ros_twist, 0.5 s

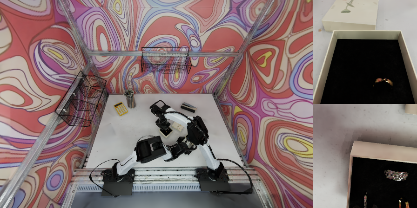R 322 11 47, -1 -1 -100, -65 -76 2, 13. L 223 -188 12, 60 -68 -42, -75 -66 0, 82. Camera -112 67 907, 63 -1 -78, -1 -100 0

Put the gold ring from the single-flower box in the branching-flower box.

right_twist: {linear: {x: -0.034, y: -0.033, z: 0.012}, angular: {x: -0.01, y: 0.00, z: -0.14}}
right_gripper: {position: 0.020}
left_twist: {linear: {x: 0.000, y: 0.000, z: 0.000}, angular: {x: 0.00, y: 0.00, z: 0.00}}
left_gripper: {position: 0.079}
